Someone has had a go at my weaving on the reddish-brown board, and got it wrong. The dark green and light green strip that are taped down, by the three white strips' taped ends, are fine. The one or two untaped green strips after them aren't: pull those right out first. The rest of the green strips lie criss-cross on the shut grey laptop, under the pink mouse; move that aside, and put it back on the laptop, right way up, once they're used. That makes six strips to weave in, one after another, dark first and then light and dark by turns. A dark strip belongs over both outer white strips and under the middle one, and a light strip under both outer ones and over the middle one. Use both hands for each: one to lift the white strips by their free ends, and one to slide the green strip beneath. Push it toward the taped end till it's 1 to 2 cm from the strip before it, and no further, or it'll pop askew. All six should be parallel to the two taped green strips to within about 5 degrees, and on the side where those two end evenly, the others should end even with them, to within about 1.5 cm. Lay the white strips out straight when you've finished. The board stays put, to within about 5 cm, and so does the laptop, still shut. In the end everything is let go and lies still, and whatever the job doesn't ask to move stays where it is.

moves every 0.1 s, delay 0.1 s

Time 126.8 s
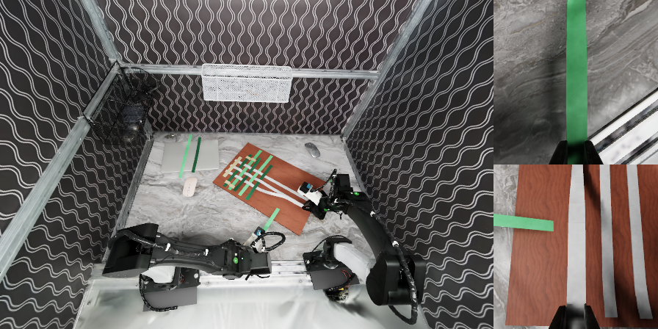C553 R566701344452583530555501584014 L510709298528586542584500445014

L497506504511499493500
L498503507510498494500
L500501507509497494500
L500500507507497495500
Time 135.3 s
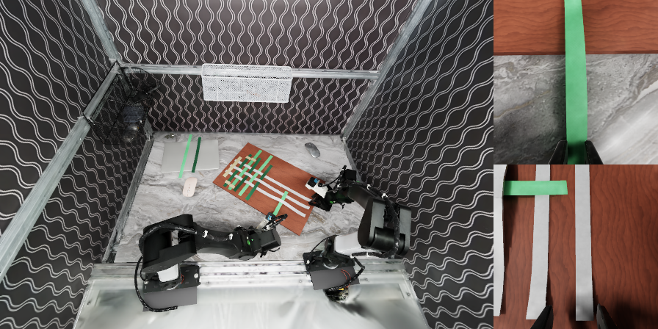C553 R581715358454584529555502583034 L524717318533579551584500445014

R499508507503499502500
R498509503
R497506501
R498503501
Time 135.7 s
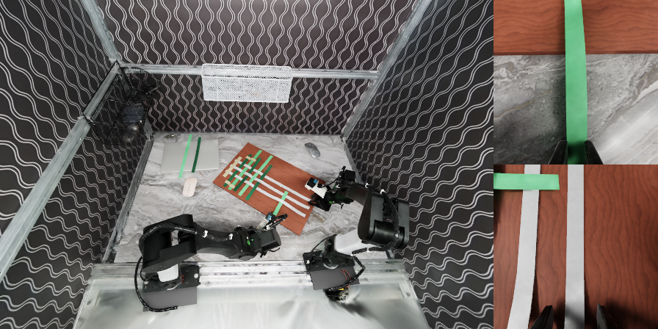C553 R581717360454583531555500584034 L524717318533579551584500445014

R498501501
R497501499
R497501499
R497501499
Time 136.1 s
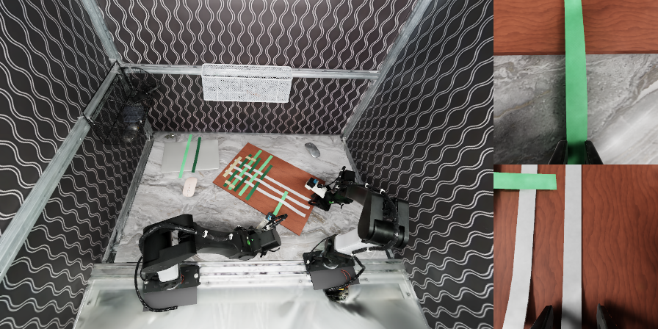C553 R581718360453583531554499584034 L524717318533579551584500445014

R498501498
R498501499
hold
hold
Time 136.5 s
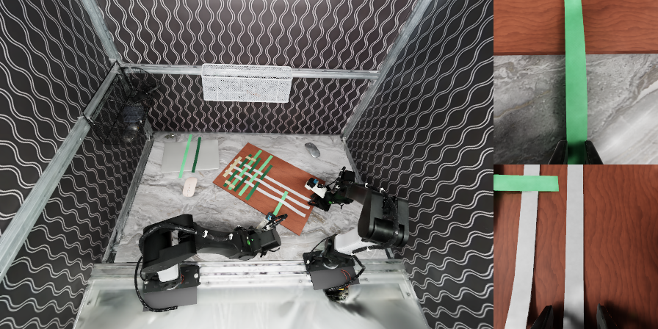C553 R581718360452582531554500584034 L524717318533579551584500445014

hold
hold
R500500499499500500476
R500500499499500500476
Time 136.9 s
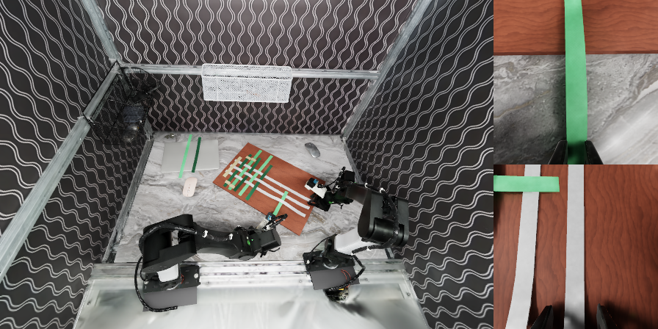C553 R581718360452582531554501584029 L524717318533579551584500445014

R500500500499500500487
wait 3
R501499501500500499506
hold
R501491501
R500483502
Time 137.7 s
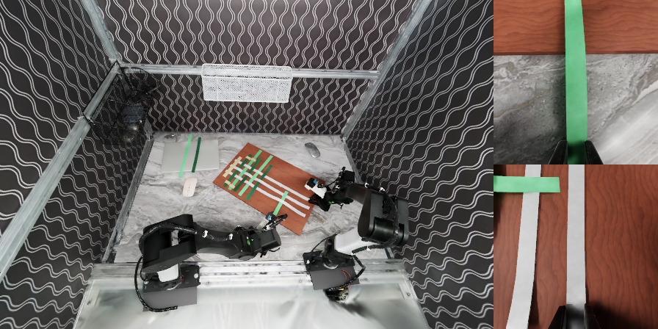C553 R581718360451582530554501584014 L524717318533579551584500445014

R499471503
R497462504
R496464504 L505500508498500501500
R496471503 L510499516497500502500
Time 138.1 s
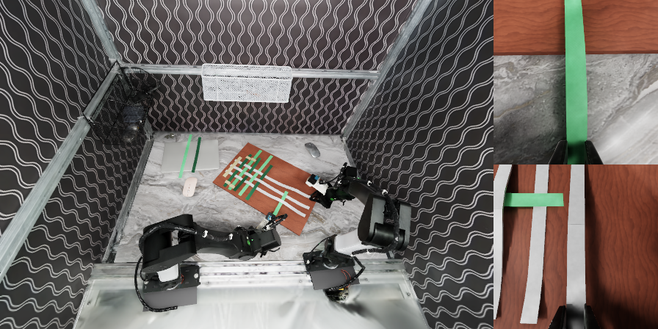C553 R580711361451582529553502585014 L524717318533579551584500445014

R499483501 L518499526494500504500
R500490500 L521500530492501506500
R501494501 L522502530490503508500
R501494502 L520504528489504509500
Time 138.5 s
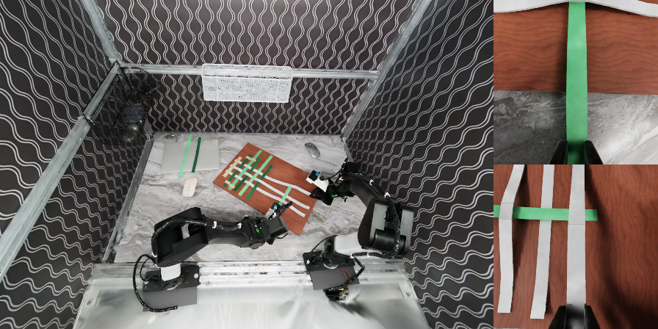C553 R579706361450582529554503584014 L531715329530581550586499449014

R501494502 L515505526488505510500
R501494502502501498500 L512506525487505510500
R501495502 L500507523486505510500
R501496502 L489508521486504510500
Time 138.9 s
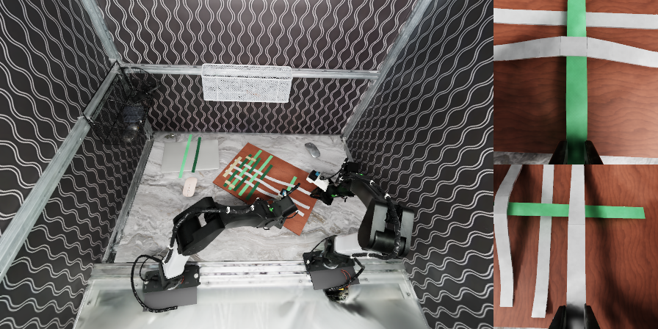C553 R579705361451582529554502584014 L538714341526586543586499450014

R501498502 L475510517486503510500
R501499502 L469510514487502509500
L468509512488502508500
L469508512489502507500
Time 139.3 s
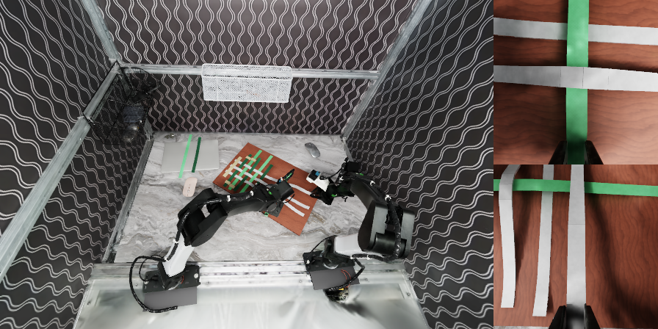C553 R579705361452582530554502584014 L532714350519592535587500451014

L472507513490503505500
L473507513492504504500
L474507513493504503500
L475507513494505502500
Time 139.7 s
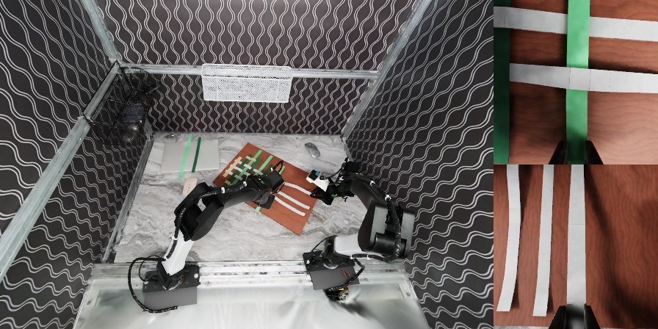C553 R579705361452582530554502584014 L523715356514594530588501453014

L481507512494505501500
L486507511495505501500
L496507509495506501500
L505505509496506500500
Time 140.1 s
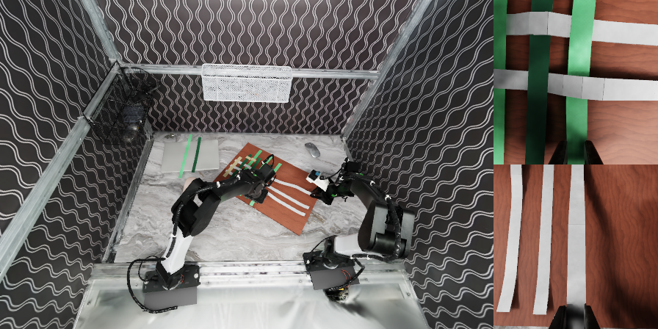C553 R579705361452582530554502584014 L517716362513595527588501452014

L509503509497506500500
L510501512498505499500
L508499510499504498500
L505499506499503498500
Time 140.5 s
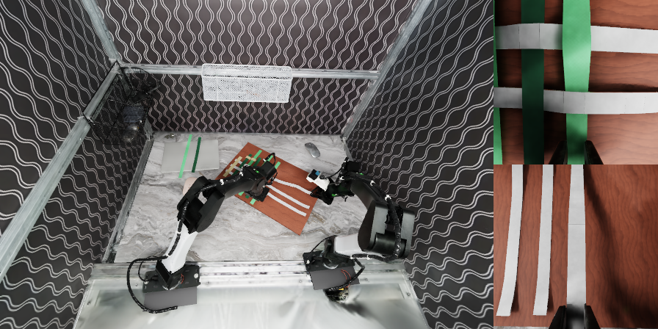C553 R579705361452582530554501584014 L519718365512596524586502449014

L502500502499502498500
L502500501498502498500
L502500501499502498500
L502500501499502498500
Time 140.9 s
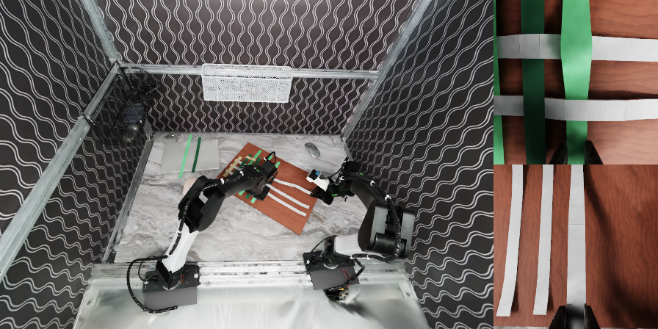C553 R579705361452582530554501584014 L519718366513596524586502448014

L502500502
L502500502
L502500501
L502500501
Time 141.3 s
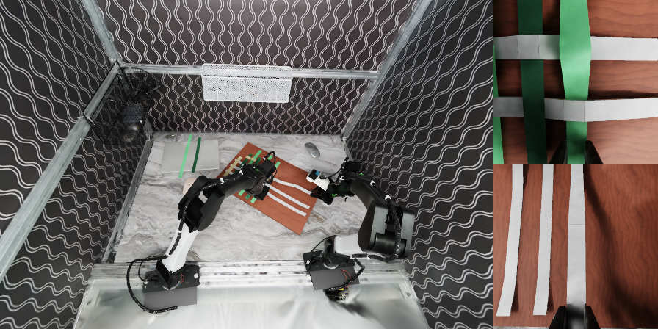C553 R579705361452582530554501584014 L519718366514596523585500447014

L502499501
L502500501
L502499501
L502499501
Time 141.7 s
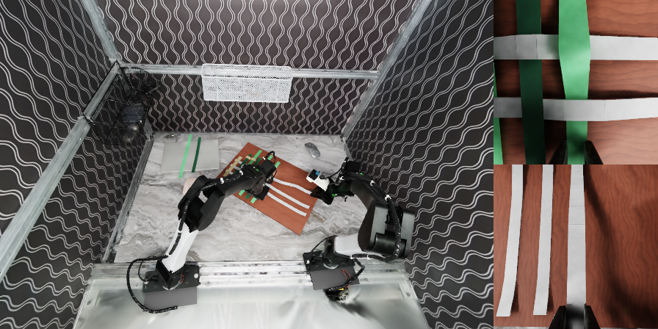C553 R579704361452582530554501584014 L519718366514596523585500447014

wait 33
L501500499500501500500
L503500497
L506500496500502500500
L507500495500503500500
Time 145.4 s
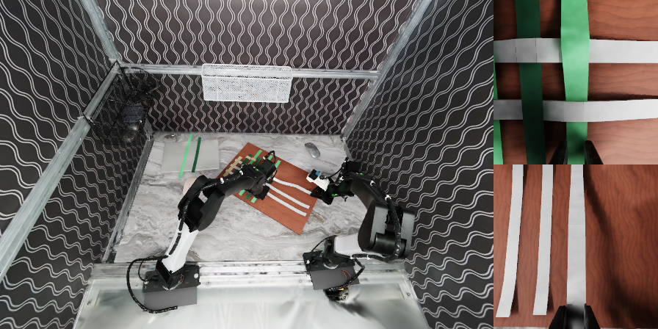C553 R579705361452582530554501584014 L520717366515596524585500447014

L504502495
L499503496498501501500
L494504498498499501500
L492504499498498502500
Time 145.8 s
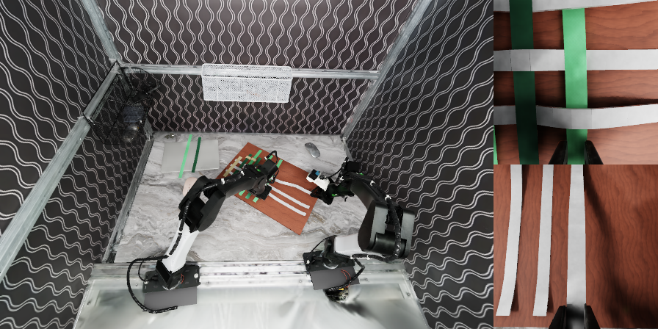C553 R579705361452582530554501584014 L522717366516595525584500446014

L492504499
L490504499498499502500
L491504499
L491504499
L491504498498499502500
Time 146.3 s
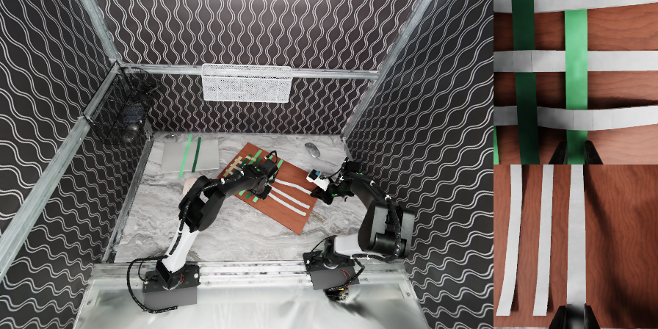C553 R579705361452582530554501584014 L521717367516595525584500446014

L492504498497500502500
L492504498
L492504497
L494504496
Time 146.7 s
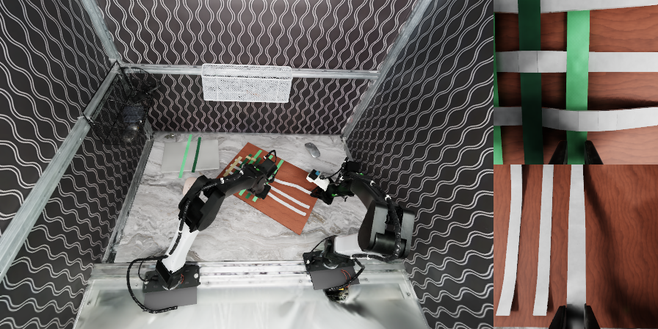C553 R579705361452582530554501584014 L520717367516595525585500447014

L496504495
L497503495
L498503495
L499503496
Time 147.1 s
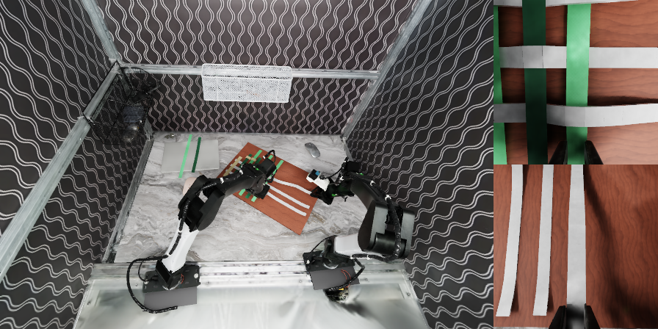C553 R579705361452582530554501584014 L519717367515596524585500447014

L499502497
L500502498
L500502498
hold
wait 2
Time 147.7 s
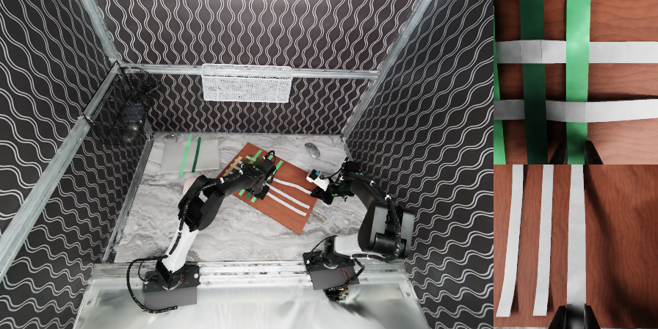C553 R579705361452582530554501584014 L519717366514596523584500446014

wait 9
R502509499
R504517498
R505525498
R505528498
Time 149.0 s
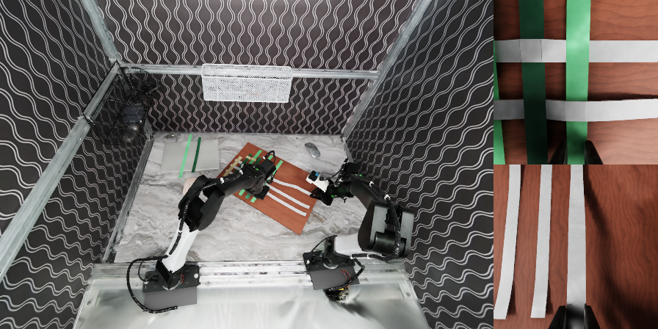C553 R580707361452582531555501583014 L519718366514596523584500446014

R503524500 L500501500
R502519501502498500500 L501503500
R500514502502497500500 L501503500
R500511502502498500500 L501502501
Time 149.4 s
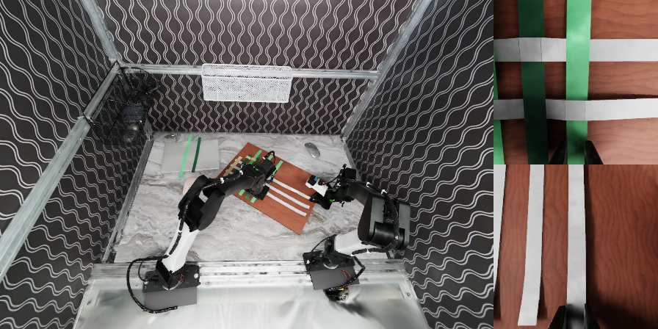C553 R581715360453583530556502583014 L519718366514596523584500446014

R500507502
R500503502
R500501502
hold
